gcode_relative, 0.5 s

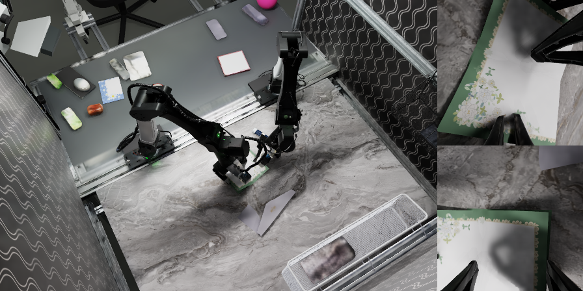R 261 -63 33, 35 17 -92, 21 -97 -9, 74. L 244 52 12, 4 -65 -76, -82 -45 34, 12. Camera 729 -393 1390, -40 22 -89, 49 87 0

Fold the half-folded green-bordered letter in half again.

T1 G91 G1 X0.3 Y-0.4 Z0.8 A0.0 B-0.1 C0.1 S73.7
T2 G91 G1 X0.0 Y0.0 Z0.0 A0.0 B0.0 C0.0 S11.5
